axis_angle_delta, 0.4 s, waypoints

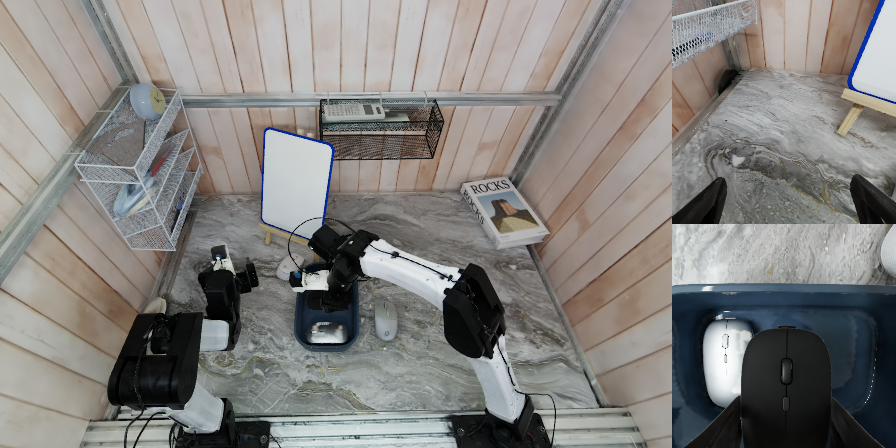R 295 71 90, 1 28 -96, 100 -4 0, 56. L 396 337 101, 93 19 -32, 20 -98 -1, 90. Camera -104 60 881, 63 -2 -77, -3 -100 0

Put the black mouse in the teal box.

right position: 0.1 0.1 -5.8; rotation: 0.97 -0.25 0.06 0.5; gripper: 4.1
left position: 0.0 0.0 0.0
